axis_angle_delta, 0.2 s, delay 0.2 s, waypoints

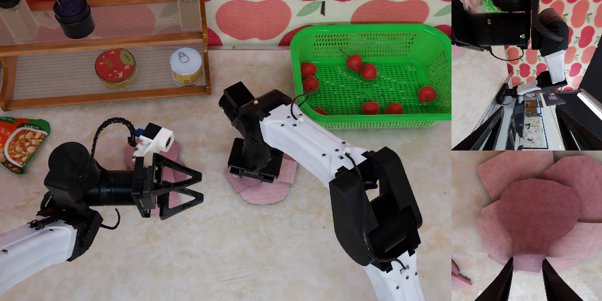R 384 -56 24, -1 3 -100, -25 -97 -3, 43. L 272 51 221, 0 -100 0, 1 0 100, 78. Camera 0 1 848, 48 0 -88, -1 -100 0

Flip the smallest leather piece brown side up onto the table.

right position: 0.0 -1.0 2.0; rotation: -0.92 0.40 -0.08 2.4; gripper: 3.2
left position: 0.0 0.0 0.1; rotation: 0.25 0.91 -0.32 0.3; gripper: 7.8
